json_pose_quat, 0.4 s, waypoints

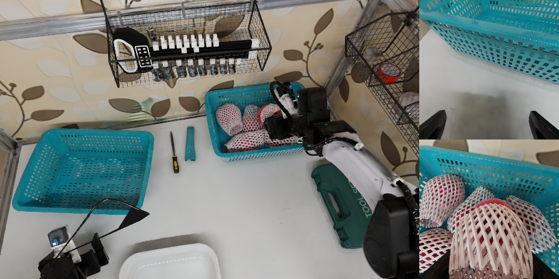R 578 -298 131, 70 11 -71, 15 -99 -1, 75. L 353 312 49, 82 17 -55, 17 -98 -5, 94. Camera 146 -1 791, 52 -10 -85, -20 -98 0
{"right": {"position": [0.578, -0.298, 0.131], "rotation": [0.032, -0.921, -0.068, -0.382], "gripper": 0.075}, "left": {"position": [0.353, 0.312, 0.049], "rotation": [0.064, -0.878, -0.065, -0.471], "gripper": 0.094}}

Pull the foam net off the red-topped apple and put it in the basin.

{"right": {"position": [0.504, -0.274, 0.200], "rotation": [0.027, -0.924, -0.069, -0.376], "gripper": 0.068}}
